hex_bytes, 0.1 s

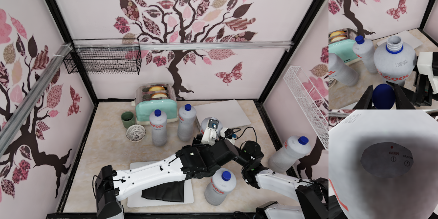R 194 702 440, -74 2 67, 67 2 74, 77. L 149 606 379, 18 46 87, 96 9 -25, 31. Camera 918, -2 75 66, 100 2 0

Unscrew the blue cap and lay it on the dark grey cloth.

8008008008008008009D179E7CC7F680B7FD807FFF
